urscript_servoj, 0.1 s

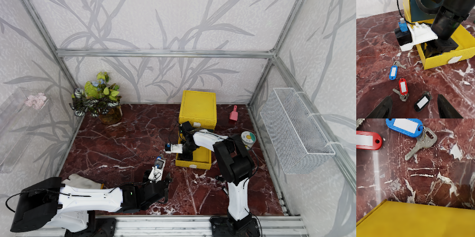R joints 28 116 74 -39 -18 -60, 329 -78 20, 0 35 -94, 100 -2 -1, 25. L joints -74 82 37 -1 -45 -35, 200 13 122, 80 -30 -52, -35 -94 -1, 64. Camera -108 -49 898, 63 -1 -78, 0 -100 1
servoj([0.4871, 2.0177, 1.2897, -0.6817, -0.3171, -1.0526]) # right
rq_move(186) # right
servoj([-1.2978, 1.4322, 0.6495, -0.0199, -0.7808, -0.6100]) # left
rq_move(77) # left

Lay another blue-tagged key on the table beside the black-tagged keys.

servoj([0.4747, 1.9621, 1.3621, -0.8232, -0.3116, -1.0666]) # right
rq_move(198) # right
